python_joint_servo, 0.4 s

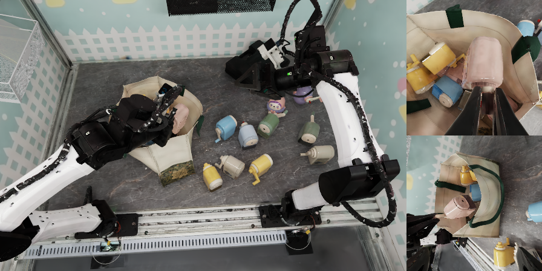R joints 4 83 96 -72 -49 12, 291 -151 329, 26 79 -56, 25 -62 -75, 85. L joints -54 63 67 -42 -15 -4, 232 74 279, 67 -44 -60, -60 -79 -10, 10. Camera -158 1 873, 49 -3 -87, -6 -100 0
right.servo_j([0.077, 1.445, 1.673, -1.264, -0.850, 0.203])
right.gripper.move(0.085)
left.servo_j([-0.940, 1.093, 1.174, -0.739, -0.257, -0.063])
left.gripper.move(0.010)

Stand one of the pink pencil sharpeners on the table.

right.servo_j([0.078, 1.444, 1.691, -1.273, -0.870, 0.207])
left.servo_j([-1.174, 1.175, 1.038, -0.117, -0.649, -0.451])
left.gripper.move(0.000)
